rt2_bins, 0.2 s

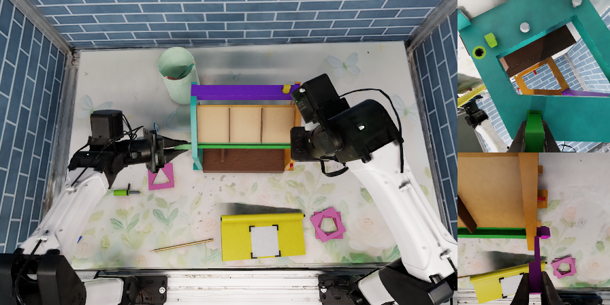R 330 -143 238, 16 4 -99, 0 -100 -4, 11. L 362 150 161, 24 -86 -46, 88 -1 48, 14. Camera 154 18 868, 26 2 -97, -1 -100 -2

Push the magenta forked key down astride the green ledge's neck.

0 129 130 128 128 128 128 255 128 128 128 128 128 128 229
